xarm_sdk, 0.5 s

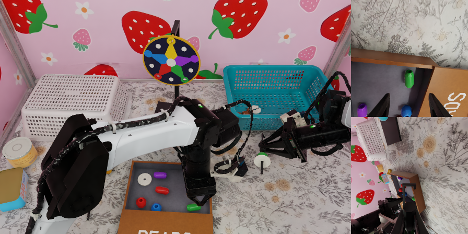R 326 -232 133, 19 79 -59, -29 -53 -80, 14. L 221 -54 81, -13 -7 -99, -98 -12 14, 53. Camera -119 0 714, 69 1 -73, 1 -100 0
right.set_servo_cartesian([326.4, -232.2, 132.7, -126.3, 7.4, -18.8])
right.set_gripper_position(128)
left.set_servo_cartesian([221.1, -53.9, 80.5, 171.9, -2.8, -82.6])
left.set_gripper_position(475)

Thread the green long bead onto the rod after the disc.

right.set_servo_cartesian([326.4, -232.2, 132.7, -126.3, 7.4, -18.9])
right.set_gripper_position(0)
left.set_servo_cartesian([214.2, -44.3, 77.5, 170.5, -0.2, -82.6])
left.set_gripper_position(479)
